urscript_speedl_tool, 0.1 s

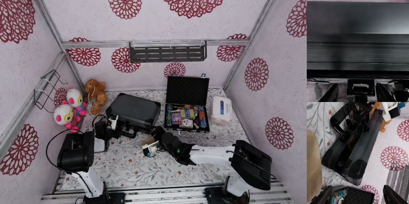R 2 727 392, -56 40 73, -33 -91 25, 76. L -229 829 497, 27 51 82, 95 0 -31, 57. Camera 868, 0 76 65, 100 0 0

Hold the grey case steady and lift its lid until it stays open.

speedl(in_tool([0.000, 0.000, 0.000, 0.00, 0.00, 0.00]), a=5) # right
rq_move(46) # right
speedl(in_tool([0.002, -0.003, 0.001, 0.00, 0.00, 0.00]), a=5) # left
rq_move(119) # left
